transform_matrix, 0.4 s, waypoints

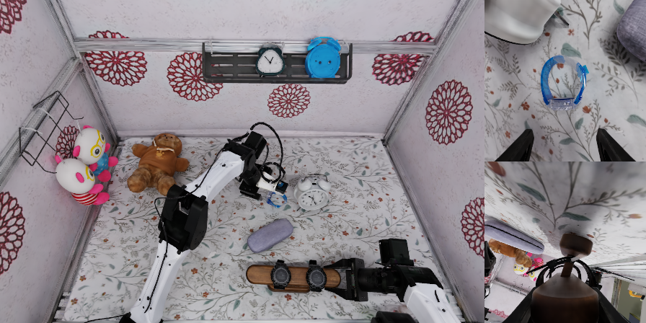R 145 -188 78, 24 75 -62, -95 6 -30, 51. L 445 -24 71, 10 -42 -90, -85 44 -30, 61. Camera -113 64 882, 64 -2 -76, -1 -100 1
right matrix: 0.193 -0.951 0.243 0.145 -0.659 0.058 0.750 -0.188 -0.727 -0.305 -0.615 0.078; gripper: 0.051
left matrix: -0.523 -0.846 0.100 0.445 -0.795 0.442 -0.416 -0.024 0.307 -0.297 -0.904 0.071; gripper: 0.061

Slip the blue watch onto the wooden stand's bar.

right matrix: 0.193 -0.950 0.245 0.145 -0.659 0.059 0.750 -0.188 -0.727 -0.306 -0.615 0.078; gripper: 0.046
left matrix: -0.531 -0.838 0.125 0.453 -0.795 0.442 -0.416 -0.021 0.293 -0.320 -0.901 0.071
